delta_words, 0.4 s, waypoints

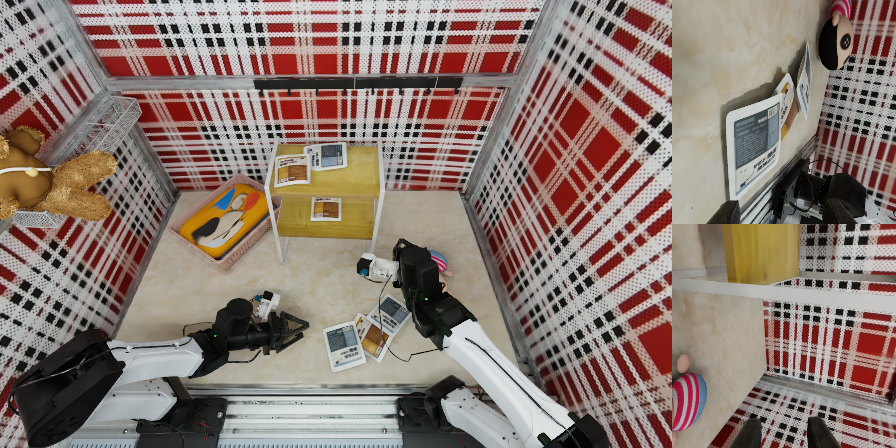R 160 637 442, 0 36 93, 0 -93 36, 25. L -95 791 294, 87 42 25, 39 -91 17, 44. Camera 881, 0 77 63, 100 1 0

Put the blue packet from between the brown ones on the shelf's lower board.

R right 50 down 8 near 46 tipnear 2 ccw 1 tipright 1 open 1 L right 14 down 34 near 17 tipaway 2 cw 6 tipright 1 open 1
